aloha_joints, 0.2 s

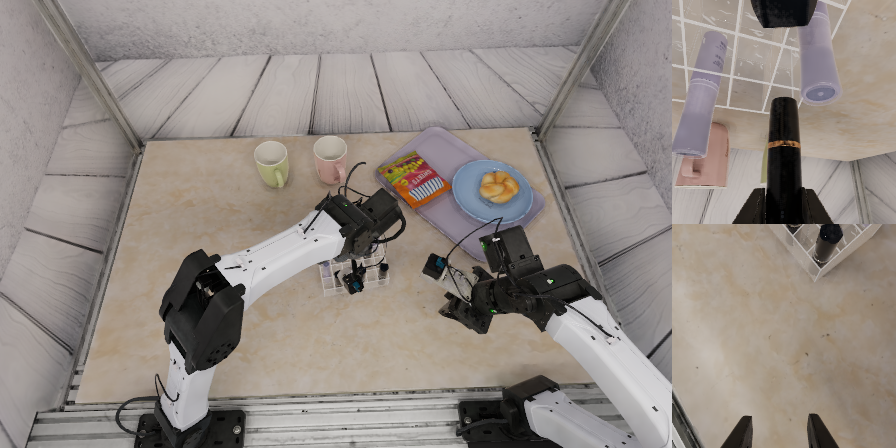R joints 18 57 45 -56 -19 -38, 189 -188 136, 24 41 -88, 86 -51 -1, 32. L joints -50 117 99 -64 -36 104, 346 46 138, 54 29 -79, -47 88 0, 19. Camera -83 26 873, 53 -1 -85, -3 -100 -1
[-0.881, 2.036, 1.727, -1.119, -0.633, 1.820, 0.21, 0.316, 0.998, 0.785, -0.980, -0.329, -0.663, 0.34]

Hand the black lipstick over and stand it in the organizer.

[-0.878, 2.038, 1.725, -1.114, -0.622, 1.820, 0.08, 0.316, 0.998, 0.785, -0.980, -0.329, -0.663, 0.35]
